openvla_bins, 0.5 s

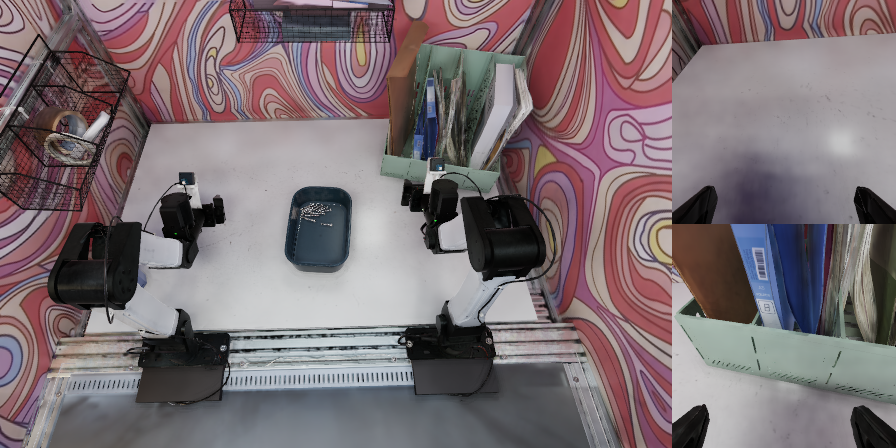R 241 -110 991, 0 -61 79, 100 0 1, 93. L -365 -66 977, -11 -55 83, 99 -3 12, 93. Camera 882, -1 -51 -86

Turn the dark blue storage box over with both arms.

104 125 117 117 114 93 123 140 125 128 123 126 165 255
